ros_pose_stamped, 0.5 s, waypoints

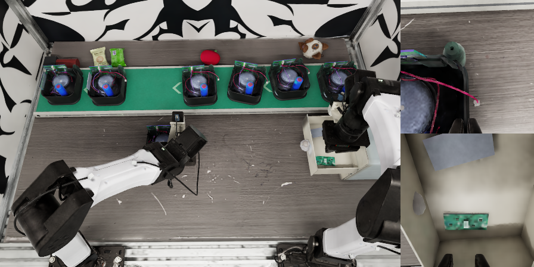R 266 -361 129, -10 0 -100, -8 -100 0, 17. L 309 56 47, 54 -2 -84, -4 -100 -1, 3. Camera -17 -20 881, 41 2 -91, -1 -100 -2
right_pose: {position: {x: 0.2664, y: -0.3607, z: 0.1287}, orientation: {x: 0.998, y: -0.042, z: -0.049, w: 0.000}}
right_gripper: {position: 0.0166}
left_pose: {position: {x: 0.3092, y: 0.0564, z: 0.0472}, orientation: {x: 0.959, y: -0.021, z: 0.284, w: 0.002}}
left_gripper: {position: 0.0029}

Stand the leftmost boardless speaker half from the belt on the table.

right_pose: {position: {x: 0.2664, y: -0.3607, z: 0.1288}, orientation: {x: 0.998, y: -0.042, z: -0.049, w: 0.000}}
right_gripper: {position: 0.0169}
left_pose: {position: {x: 0.3108, y: 0.0587, z: 0.0477}, orientation: {x: 0.954, y: -0.017, z: 0.299, w: -0.001}}
left_gripper: {position: 0.0000}
